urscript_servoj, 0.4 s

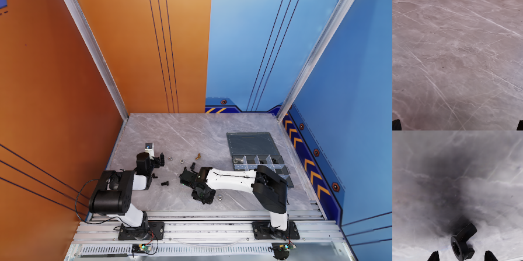R joints 67 113 78 -55 -1 85, 137 21 29, -1 -1 -100, -32 -95 2, 41. L joints 0 91 20 44 -1 2, 377 305 70, 90 1 -44, -1 -100 -5, 95. Camera -123 56 875, 65 0 -76, 0 -100 0
servoj([1.1686, 1.9792, 1.3640, -0.9609, -0.0097, 1.4881]) # right
rq_move(147) # right
servoj([-0.0030, 1.5812, 0.3550, 0.7766, -0.0167, 0.0345]) # left
rq_move(2) # left

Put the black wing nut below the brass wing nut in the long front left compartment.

servoj([1.1611, 1.9981, 1.3237, -0.8986, -0.0171, 1.4893]) # right
rq_move(144) # right
